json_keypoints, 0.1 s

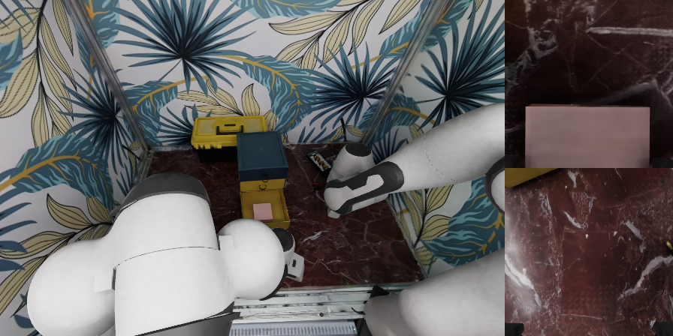R 380 -252 121, 0 -1 -100, 96 -29 0, 78. L 155 -18 21, 0 0 -100, -34 -94 0, 78. Camera -67 64 872, 63 -2 -78, -1 -100 1
{"right": {"points": [379.7, -250.6, 241.3, 332.8, -237.6, 121.2, 426.3, -265.5, 121.4]}, "left": {"points": [155.3, -17.6, 140.9, 138.2, -63.7, 20.9, 171.7, 28.4, 20.8]}}

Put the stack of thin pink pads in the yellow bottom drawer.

{"right": {"points": [379.7, -250.5, 241.2, 332.8, -237.6, 121.1, 426.4, -265.5, 121.3]}, "left": {"points": [154.7, -18.5, 136.8, 138.0, -64.4, 16.8, 171.4, 27.3, 16.8]}}
